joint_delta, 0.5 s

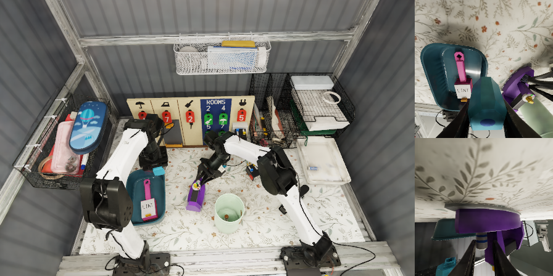R joints 37 142 116 -62 -49 96, 304 88 58, -45 62 -64, -83 -55 5, 25. L joints -10 100 91 -81 0 -22, 317 250 165, -1 -1 -100, 20 -98 1, 42. Camera -112 57 900, 61 -1 -79, -4 -100 -2

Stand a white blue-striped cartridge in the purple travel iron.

R494489586407500490499 L500500500500500500458
